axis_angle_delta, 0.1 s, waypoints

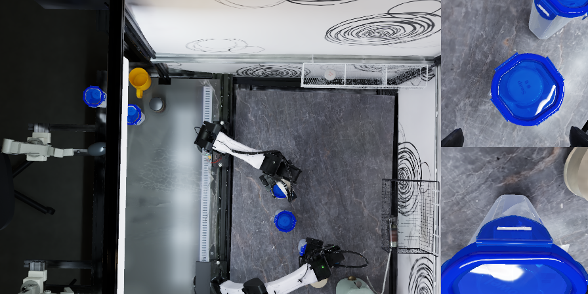R 367 -137 137, -1 0 -100, -23 -97 0, 93. L 242 163 196, 22 -32 -92, -85 -53 -2, 94. Camera 23 256 2016, -1 2 -100, 100 2 -1

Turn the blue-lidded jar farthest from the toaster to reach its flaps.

right position: -0.2 0.1 2.3; rotation: 0.52 -0.85 0.00 1.7; gripper: 9.5
left position: 0.0 -2.7 -0.6; rotation: -0.10 -0.49 -0.87 7.8; gripper: 9.5
